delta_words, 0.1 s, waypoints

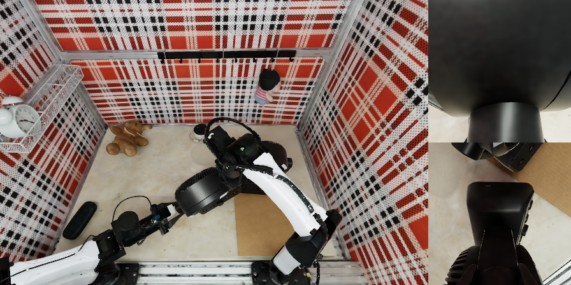R 46 618 364, -2 94 33, 51 29 -81, 35. L -130 723 290, 80 18 57, 50 32 -81, 35. Camera 902, -1 77 63, 100 1 0

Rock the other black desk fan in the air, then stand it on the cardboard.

R left 2 down 10 near 3 tipnear 4 tipleft 8 close 35 L left 4 down 19 near 7 tipnear 6 cw 2 tipleft 9 close 35
